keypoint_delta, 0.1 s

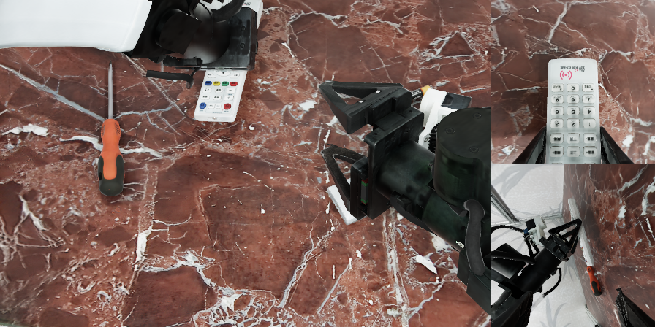R 88 582 377, -61 29 74, 10 95 -29, 83. L -18 648 532, 29 81 51, 96 -22 -19, 49. Camera 700, 0 87 49, 100 0 0

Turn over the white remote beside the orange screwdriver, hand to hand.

R491510489501445487472461513 L490486493500477516586471496
